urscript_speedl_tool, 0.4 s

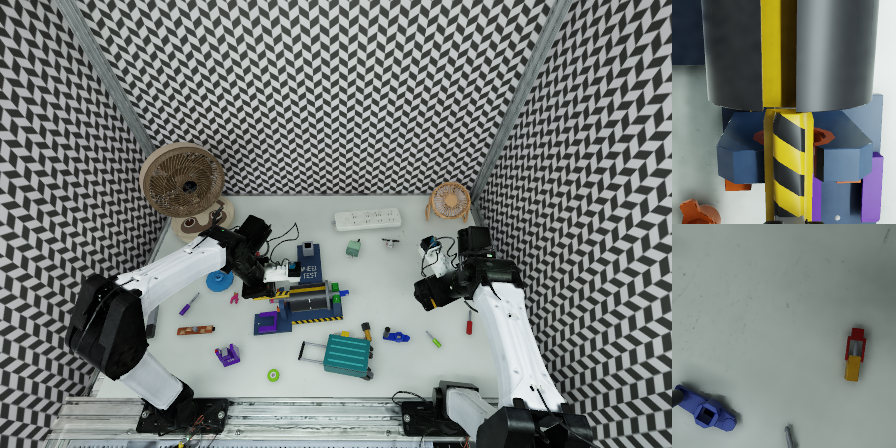R 232 687 362, -18 91 38, 91 1 42, 92. L -180 754 389, 28 96 1, 9 -2 -100, 10. Camera 871, -1 77 64, 100 1 0

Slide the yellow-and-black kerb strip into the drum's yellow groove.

speedl(in_tool([0.000, 0.000, 0.000, 0.00, 0.00, 0.00]), a=5) # right
rq_move(0) # right
speedl(in_tool([-0.005, -0.006, -0.001, -0.16, -0.01, -0.04]), a=5) # left
rq_move(255) # left
